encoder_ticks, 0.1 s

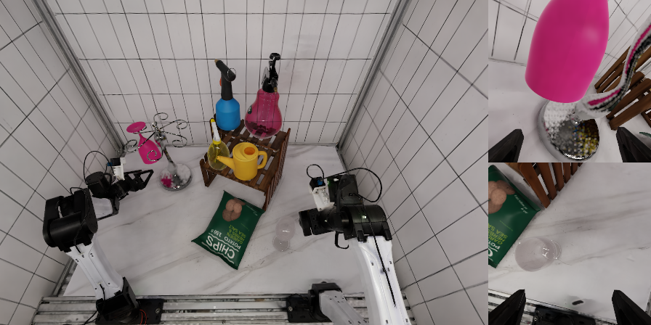R joints 2 55 72 -79 -5 -9, 198 -280 242, 45 10 -89, 21 -98 -1, 87. L joints 22 117 55 46 55 -16, 486 353 110, 81 -56 -16, -42 -75 50, 90. Camera -126 -59 887, 65 -1 -76, -1 -100 0
2070,2679,2868,1146,1990,1947,87,2298,3380,2672,2566,2679,1863,90

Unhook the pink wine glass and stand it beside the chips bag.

2070,2679,2868,1146,1990,1947,88,2324,3458,2737,2726,2729,1866,91
